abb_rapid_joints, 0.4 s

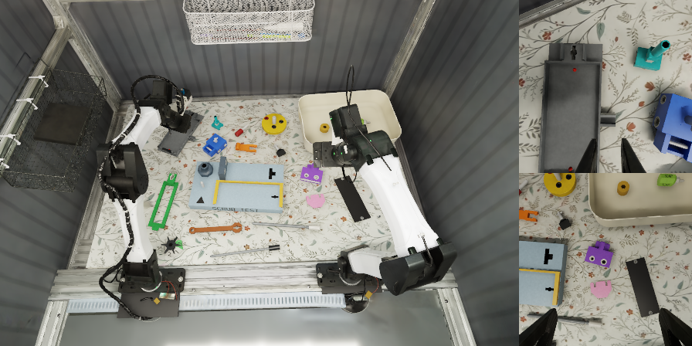R joints 15 70 79 -69 8 13, 277 -253 252, 50 0 -87, 0 -100 0, 93. L joints -5 126 108 -43 9 16, 538 233 98, 45 -19 -87, -40 -92 -1, 19. Camera -182 -48 959, 50 1 -86, -3 -100 -3
T_ROB_R: MoveAbsJ [14.7,69.8,78.6,-69.2,7.7,12.9], vmax, fine, tool0;
T_ROB_R: g_MoveTo 92.8;
T_ROB_L: MoveAbsJ [-4.6,125.9,107.9,-43.3,8.7,16.4], vmax, fine, tool0;
T_ROB_L: g_MoveTo 19.0;

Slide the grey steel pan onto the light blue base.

T_ROB_L: MoveAbsJ [-3.9,130.2,111.4,-42.4,10.0,18.2], vmax, fine, tool0;
T_ROB_L: g_MoveTo 18.9;
